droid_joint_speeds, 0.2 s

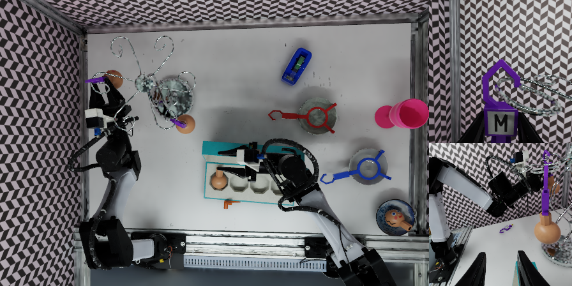R joints 32 98 57 43 -56 13, 311 55 257, 5 100 1, 98 -4 -22, 34. L joints 7 106 55 75 -2 0, 513 366 303, 91 13 38, 14 -99 1, 31. Camera 377 -4 1071, -2 10 -99, -1 -100 -10

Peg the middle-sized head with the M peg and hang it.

[0.63, -0.67, -0.18, -1.40, 1.68, 0.13, 0.64, -0.02, 0.01, 0.00, -0.04, -0.04, 0.03, 1.00]
